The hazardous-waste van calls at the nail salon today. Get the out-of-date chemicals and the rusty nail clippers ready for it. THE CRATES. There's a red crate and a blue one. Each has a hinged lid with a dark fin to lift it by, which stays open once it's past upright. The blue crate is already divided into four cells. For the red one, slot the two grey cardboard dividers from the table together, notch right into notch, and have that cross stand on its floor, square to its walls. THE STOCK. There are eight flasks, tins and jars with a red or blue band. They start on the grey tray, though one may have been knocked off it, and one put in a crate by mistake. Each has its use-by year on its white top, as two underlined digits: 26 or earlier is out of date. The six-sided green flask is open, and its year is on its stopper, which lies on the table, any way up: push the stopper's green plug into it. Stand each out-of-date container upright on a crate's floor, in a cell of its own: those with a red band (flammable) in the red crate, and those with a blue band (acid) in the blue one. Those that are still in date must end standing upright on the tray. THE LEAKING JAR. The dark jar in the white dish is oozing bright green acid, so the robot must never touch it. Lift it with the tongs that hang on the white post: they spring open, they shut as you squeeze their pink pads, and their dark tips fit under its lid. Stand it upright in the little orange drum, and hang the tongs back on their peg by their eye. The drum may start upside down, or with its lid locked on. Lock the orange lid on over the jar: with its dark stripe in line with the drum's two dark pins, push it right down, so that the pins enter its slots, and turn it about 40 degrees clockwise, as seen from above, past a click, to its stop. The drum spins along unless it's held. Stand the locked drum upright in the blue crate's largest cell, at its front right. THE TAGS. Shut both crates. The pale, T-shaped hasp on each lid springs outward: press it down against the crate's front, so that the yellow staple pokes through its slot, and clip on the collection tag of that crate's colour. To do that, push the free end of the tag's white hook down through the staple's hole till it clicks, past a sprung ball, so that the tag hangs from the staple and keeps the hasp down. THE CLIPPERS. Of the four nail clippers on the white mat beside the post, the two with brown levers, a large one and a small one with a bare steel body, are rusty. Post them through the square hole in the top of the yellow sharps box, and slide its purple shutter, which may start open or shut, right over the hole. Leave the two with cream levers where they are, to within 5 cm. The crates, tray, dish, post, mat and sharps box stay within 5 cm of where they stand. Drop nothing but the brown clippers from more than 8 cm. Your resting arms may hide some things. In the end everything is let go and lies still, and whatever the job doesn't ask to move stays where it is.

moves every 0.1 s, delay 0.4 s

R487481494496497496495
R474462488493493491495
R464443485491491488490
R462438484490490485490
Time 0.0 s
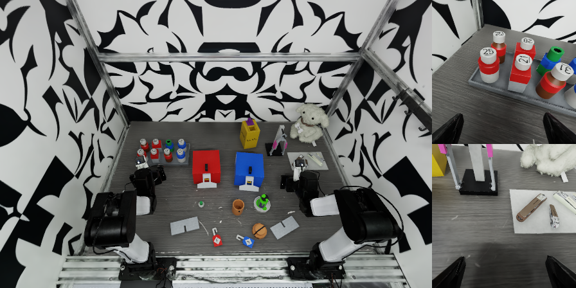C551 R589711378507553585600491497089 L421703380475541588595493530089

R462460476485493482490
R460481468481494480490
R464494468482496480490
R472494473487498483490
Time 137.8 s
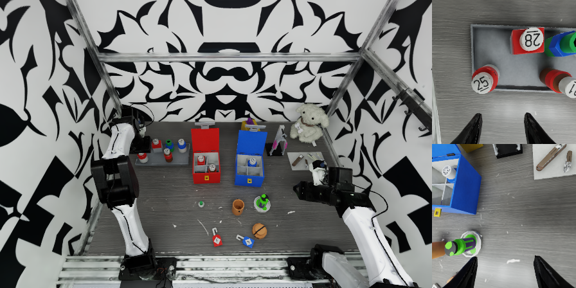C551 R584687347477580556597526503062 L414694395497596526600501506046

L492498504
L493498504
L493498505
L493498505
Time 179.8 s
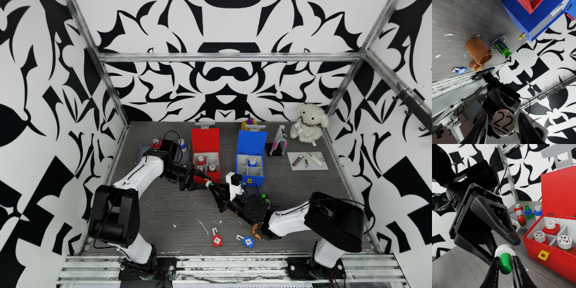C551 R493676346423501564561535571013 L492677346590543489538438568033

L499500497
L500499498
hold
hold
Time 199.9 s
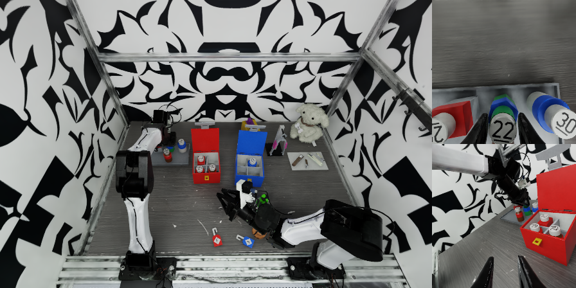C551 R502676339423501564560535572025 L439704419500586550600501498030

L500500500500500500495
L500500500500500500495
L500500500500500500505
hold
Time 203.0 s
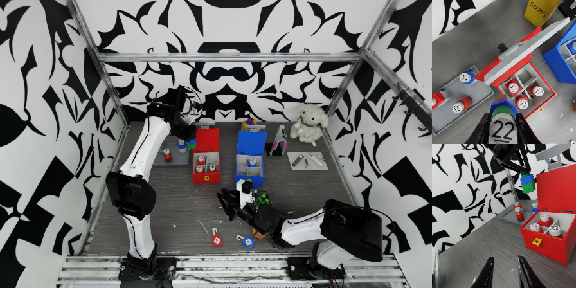C551 R502676339423501564560535572025 L473660391528587541582501443027

L527497484500514499500
L529501489501515499500
L531505493501516499500
L532510496500516499500
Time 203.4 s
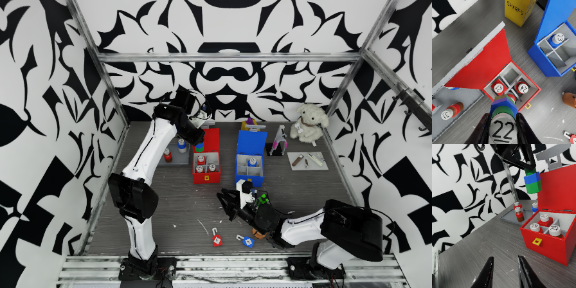C551 R502676339423501564560535572025 L482660386532587537574501433027

L533511499500516498500
L534509500501516498500
L535508499502516498500
L537507497502517497500
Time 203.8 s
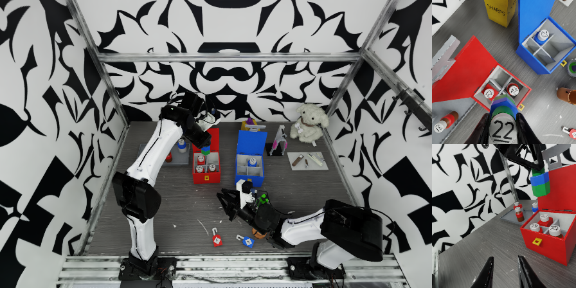C551 R502676339423501564560535572025 L489662384536588532565501424027

L538508494502516497500
L539509493501516497500
L539509491501515498500
L540509490501515497500
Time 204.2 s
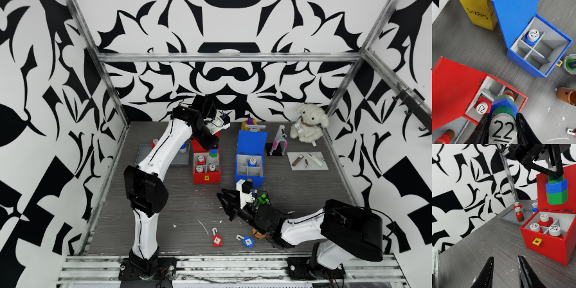C551 R502676339423501564560535572025 L498667385540588525553500415027

L539509488501514497500
L538509487501513497500
L528503490501510497500
L526502491501509497500
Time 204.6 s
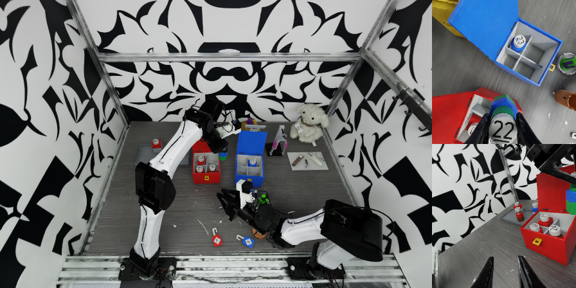C551 R502676339423501564560535572025 L508672384543588520541500409027

L524501491501508497500
L525502491501508498500
L521501491500507498500
L519500491500506498500
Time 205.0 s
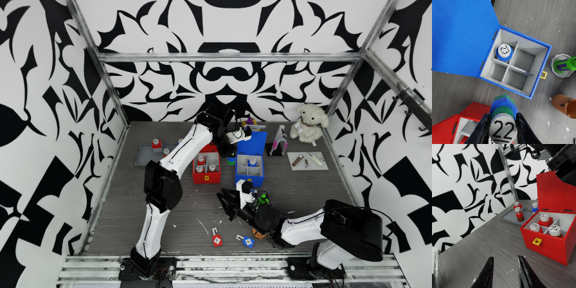C551 R502676339423501564560535572025 L517677381545588515531500405027

L516500491499505498500
L515499491499505498500
L516500491499506498500
L516501490499506498500
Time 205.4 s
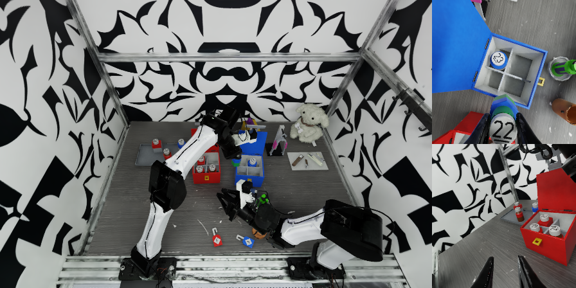C551 R502676339423501564560535572025 L522679381546588513525501403027

L515501489499506498500
L515500489499505498500
L513499490499504498500
L511497492499503498500
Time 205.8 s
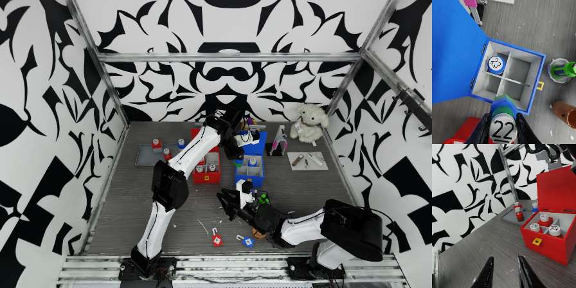C551 R502676339423501564560535572025 L525680381547587512523501403027

L509496493499503498500
L507496494499503498500
L506496493499503498500
L506497492498502499500
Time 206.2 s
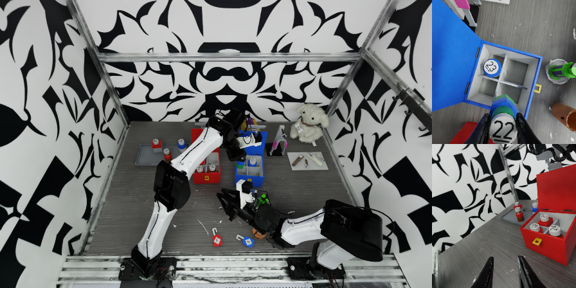C551 R502676339423501564560535572025 L527682379547588510520501402027

L505498492
L504498494
L501500495
L499500498
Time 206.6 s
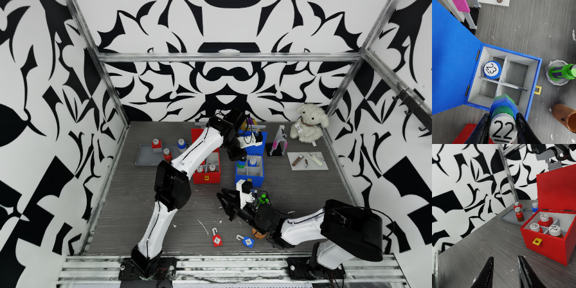C551 R502676339423501564560535572025 L528681380548587510519501402027

hold
hold
hold
hold
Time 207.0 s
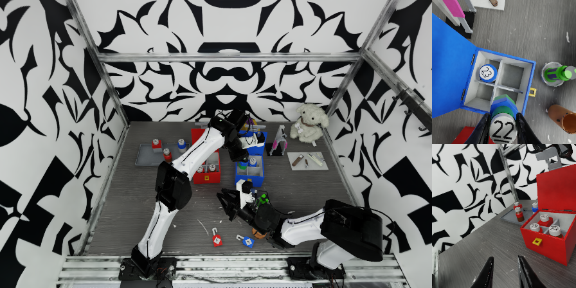C551 R502676339423501564560535572025 L529680378549587509517500402027

L499505500500501501500
L499509500501502502500
L500518500
L500527500
L500532500
L501526502
L502517505505501498500
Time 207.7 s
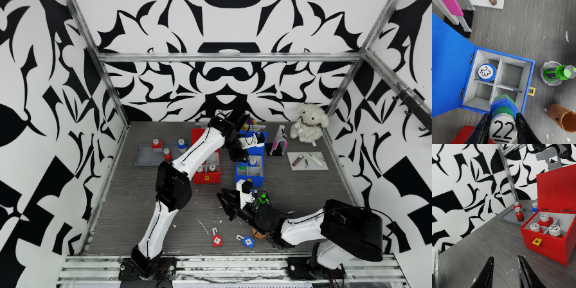C551 R502676339423501564560535572025 L529681377549587508517500401027

L502510506506500498500
L502504506506500498500
L502497505506500498500
L501496504506500498500
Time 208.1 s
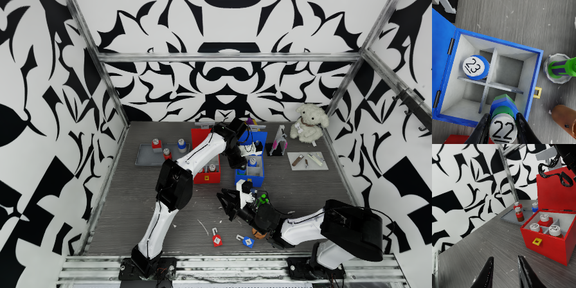C551 R502676339423501564560535572025 L528694376545589503516495401027

L500497503505500498500
L499499502505500499500
L500497503505500499500
L498499502504500499500
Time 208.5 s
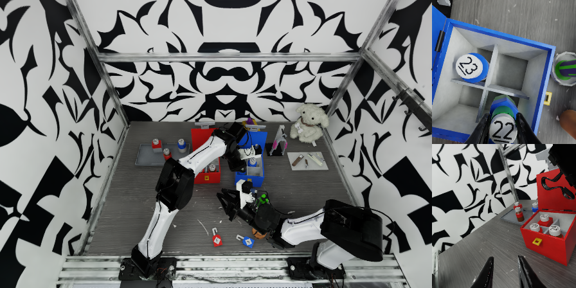C551 R502676339423501564560535572025 L529699377546589504516496401027

L497500501504500500500
L496500500503500500500
L496499501
L496500500
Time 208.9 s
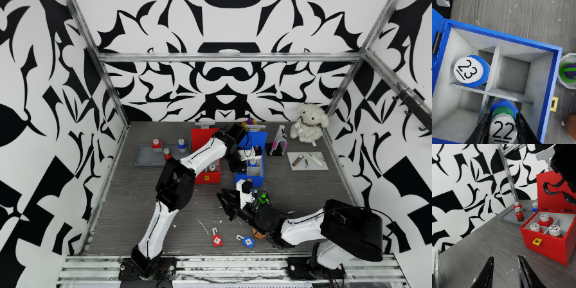C551 R502676339423501564560535572025 L530701377547588505516497401027

L496499501
L496499501
L496499500
L496500501
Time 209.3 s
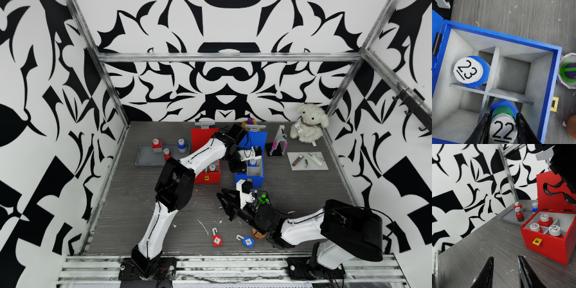C551 R502676339423501564560535572025 L530701377548588506515498401027

L497499501
L497499501
L497500500
L497500500
L497500500
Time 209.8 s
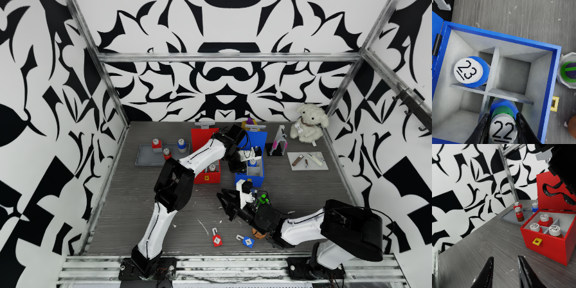C551 R502676339423501564560535572025 L530701377548587507514499401027

L497500500
L497499500
L497499500
L498499500
hold
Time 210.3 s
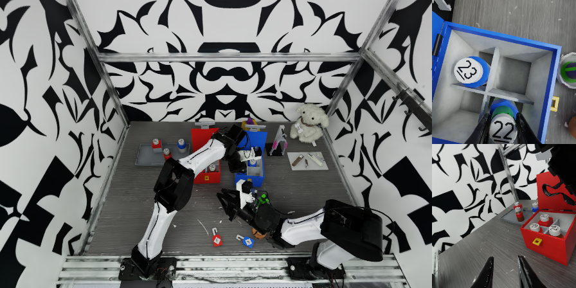C551 R502676339423501564560535572025 L530701377549587507515500401027

L499499499
L499499499
hold
hold
hold
L500499500500500500514
L500499500500500500505
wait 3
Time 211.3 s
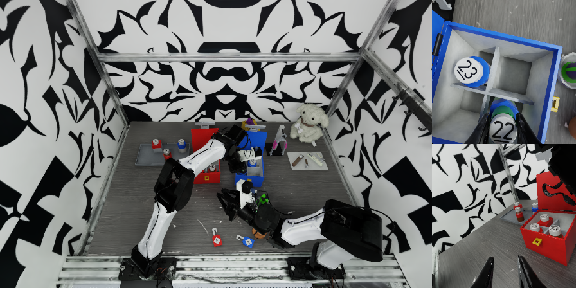C551 R502676339423501564560535572025 L530701377548587507515500401029

hold
hold
L498486499500499499500
L495471498500498499500
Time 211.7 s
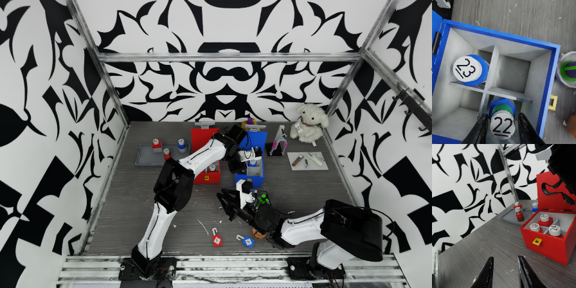C551 R502676339423501564560535572025 L529701377547588507515500401032

L493462498501497499500
L481465495502492498500
L470474492503487497500
L465487490503485497500
L465494494504483496500
L468496499505483495500
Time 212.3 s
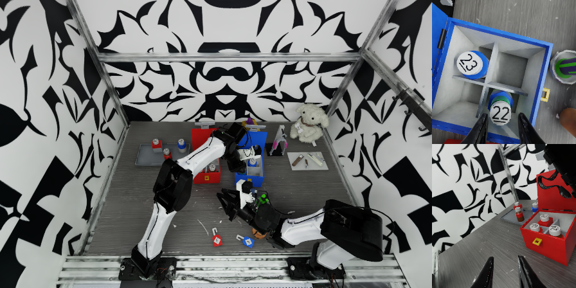C551 R502676339423501564560535572025 L527696376545589507518499402032

L471496500506484495500
R512503510499504497540 L472494502507484495500
R524505519497507495540 L473493502507484495500
R534507526496510493535 L472494501507484495500
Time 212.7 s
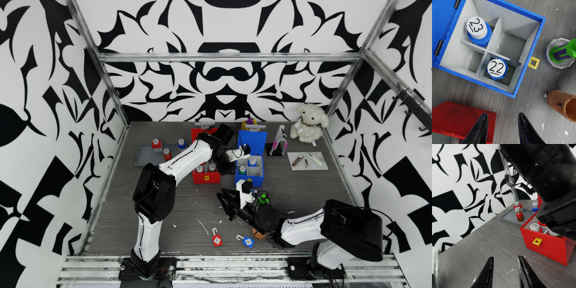C551 R502676339423501564560535572025 L514692370542590513532498405032

R530506522497508494514 L481495503506488495500
R529511520496507492508 L480495503506488495500
R530517520494507490500 L478496502506487496500
R537517525494509490500 L471498498505485496500
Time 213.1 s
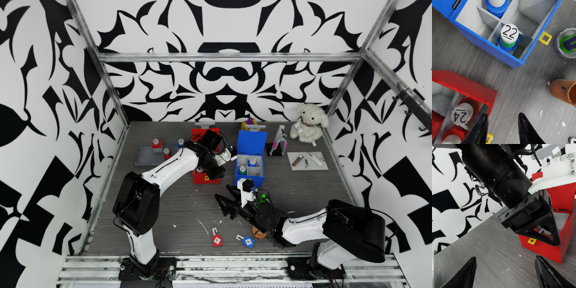C551 R505676342426503567564535569067 L502692366540589522548500412032

R530513518495507492500 L478496501505488496500
R529515517495507491500 L491495505505493496500
R530517518495507490500 L501497508505497497500
R537516524495509489500 L504500507504499498500
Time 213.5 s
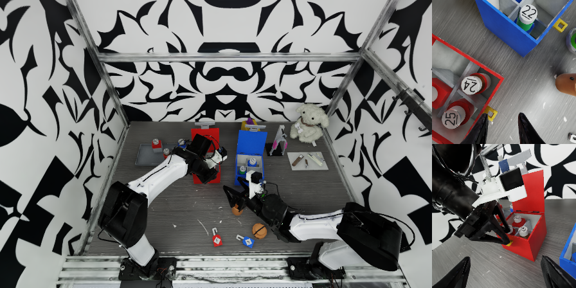C551 R514676350434509574572533560078 L493692364537588529559501420032

R529512519496507491500 L504500506504500498500
R527510518496506491500 L505500506503500498500
R528507520496506492500 L505500506504500498500
R534504527497508492500 L504500505503501498500
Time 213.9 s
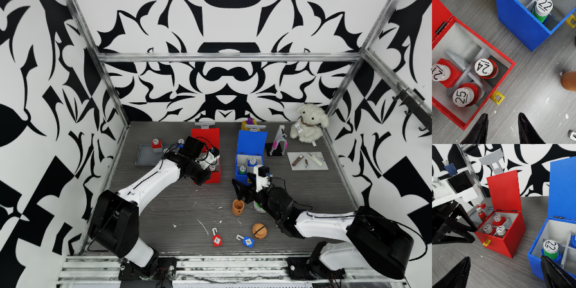C551 R524679358442516580580531551078 L488690363536587533566501425032

R526500521498506494500 L503500504
R524500520498506493500 L502499503
R526502521498506492500 L502499501
R533502527498508491500
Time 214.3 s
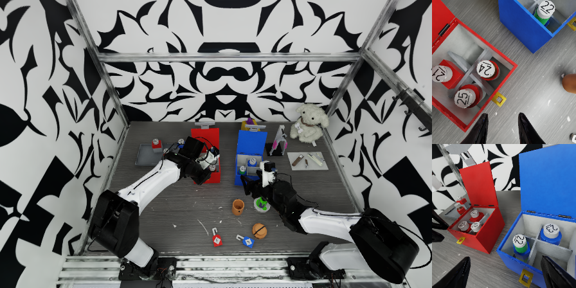C551 R535684364452526584587526542078 L488691364536587535567502426032

R527503522498507493500
R526506522497506492500 L501501498
R527508523496507492500 L501501498
R534507528496509491500 L501501498
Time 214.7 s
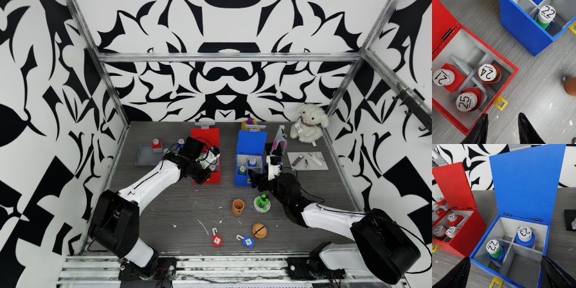C551 R544684371461531587592522533078 L488690365537585536567503426032

R527505522497507493500
R527505521497507492500
R530506523496507492500
R534506527496509491500
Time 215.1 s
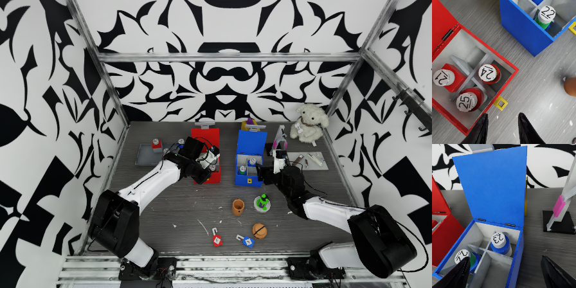C551 R553686379472536589596517524078 L488690365537585537567503426032

R529505522497507493500
R525505517497506493500
R523505515497506493500
R522503516497506494500
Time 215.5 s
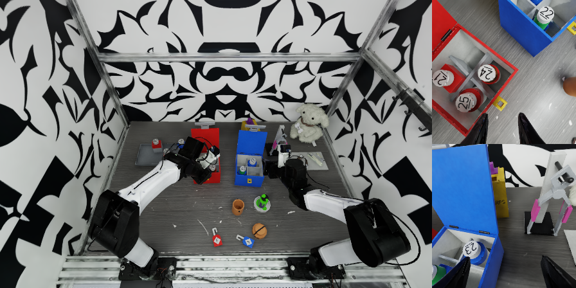C551 R562688386482541589598511515078 L489690365537585536566503425032

R521502514498506494500
R519502512498505495500
R517502509499505495500
R515502509499505496500
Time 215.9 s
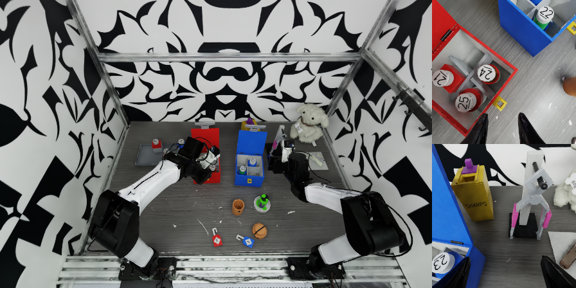C551 R569690392489544589599507509078 L489690365537585536566503425032

R514501508499504496500
R514500509499504496500
R515499509499504496500
R512499507500504497500
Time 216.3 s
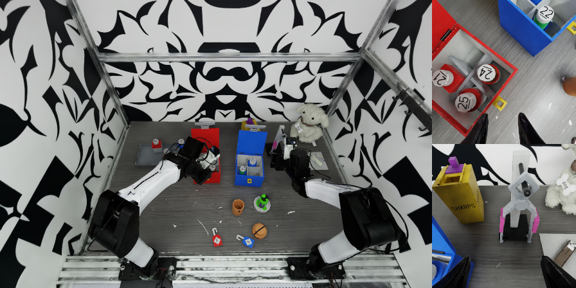C551 R573691395494546588600504505078 L489690365537585536566503425032

R510500505500503497500
R508500503500502498500
R507500503
R507499503
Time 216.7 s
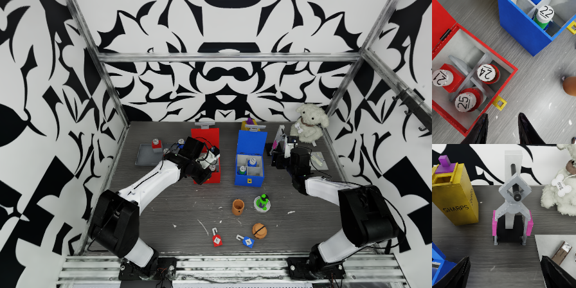C551 R575691396497547588600502503078 L489690365537585536566502425032

R507499503
R506499503
R504498502
R501499501
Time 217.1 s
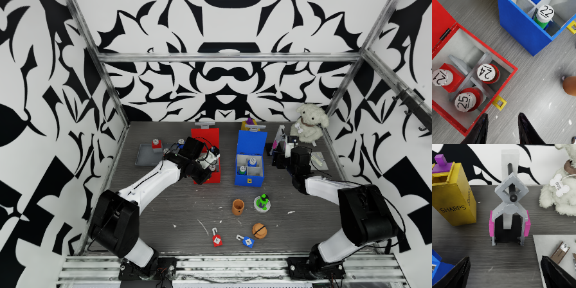C551 R576691397498547588600501502078 L489691365537586536566502425032

hold
hold
hold
R498502511
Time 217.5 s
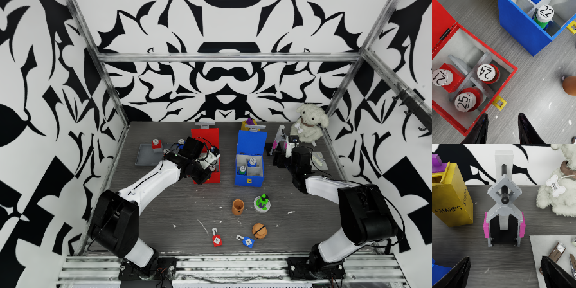C551 R577691397499547588600500501078 L489691365537586536566502425032

R497504520
R497506525500499501500
R498504519
R498501516
R497497514502498501500
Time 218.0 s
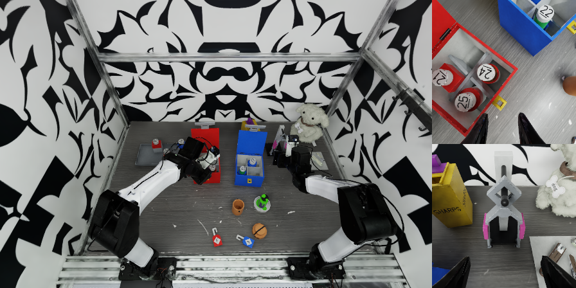C551 R577691399500548588600500501078 L489691365537586536566502425032

R497497514502498501500
R497497511502498501500
R497499509
R497499509
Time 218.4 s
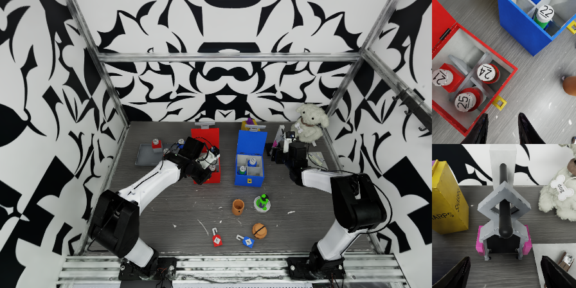C551 R577694405500549587600499500078 L489691365537586536566502425032

R497498510
R497497509
R497497506
R497499503
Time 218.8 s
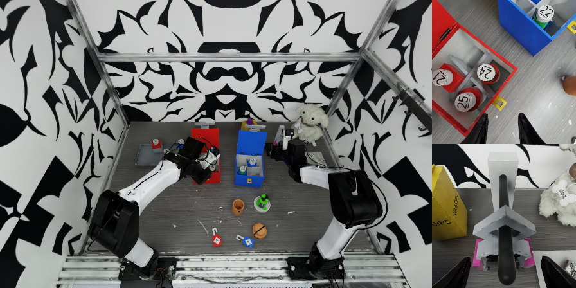C551 R577694409501548587600499500078 L489691365537586536566502425032

R497500501501498502495
R497500501501498502495
R497500501501498502490
R497500501501498501490
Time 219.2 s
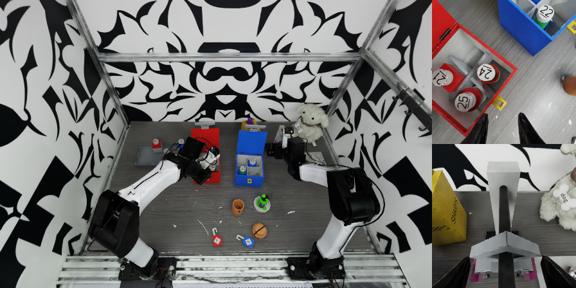C551 R577693411501548588600499500078 L489691365537586536566502425032

R498499501501499501490
R498499500501499501490
R499499500501500501490
R500500500500500500490
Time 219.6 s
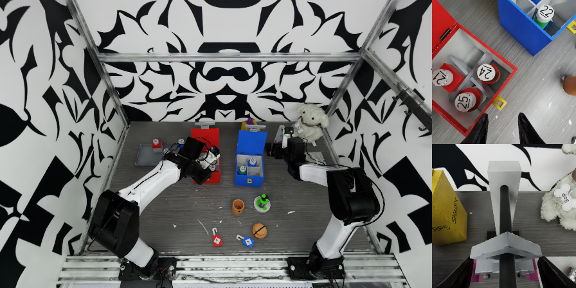C551 R577694411500548588600499501069 L489691365537586536566502425032

R500500499500500500490
R500500499500500500490
R500500499500500500490
R501500499500500500490
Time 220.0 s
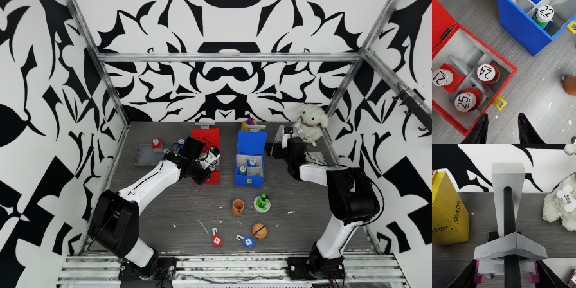C551 R576693411499547588600500502055 L489691365537586536566502425032

R501500499500500500490
R500500499500500500490
R500501499500500500495
R500500499500500500495
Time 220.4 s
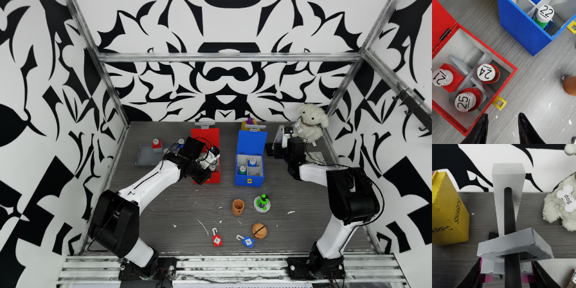C551 R576693411498547588600500502044 L489691365537586536566502425032

R500500499500500500495
R500501499500500500505
hold
hold
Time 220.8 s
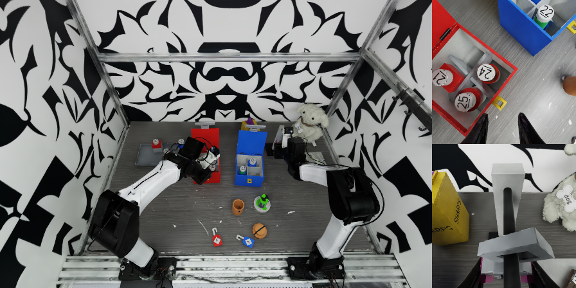C551 R576693412498547588600500502043 L489691365537586536566502425032

hold
hold
hold
R499499500
R497498500
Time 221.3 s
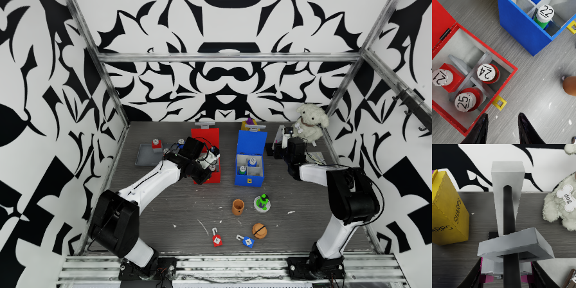C551 R576694411498547588600500502043 L489691365537586536566502425032

R497498495
R498498491
R498497485
R499495481
R499495480
R499495482
R499497486
R499497488
R498495490
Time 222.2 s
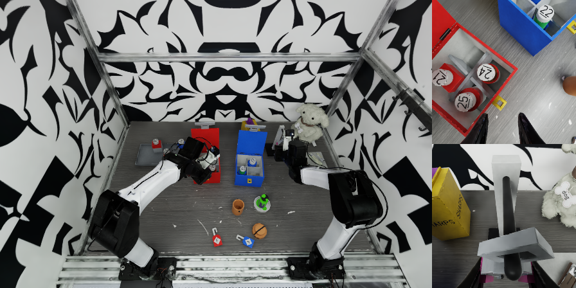C551 R577693408498546589600500502043 L489691365537586536566502425032

R498494489
R497493489
R498493490
R498493493
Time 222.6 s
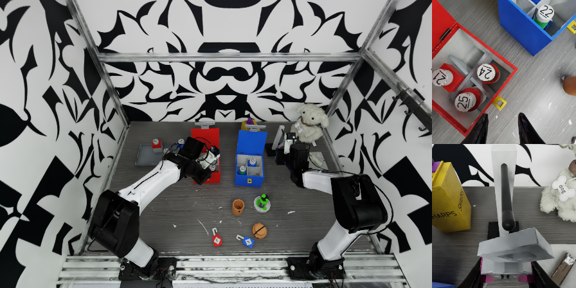C551 R577694403498548588600500502043 L489691365537586536566502425032

R498492497
R498493498
R498493498
R498493498
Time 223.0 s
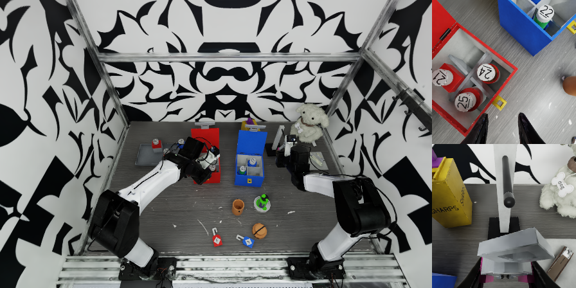C551 R577694400498548588600500503043 L489691365537586536566502425032

R498494499
R499497499
hold
R501502499
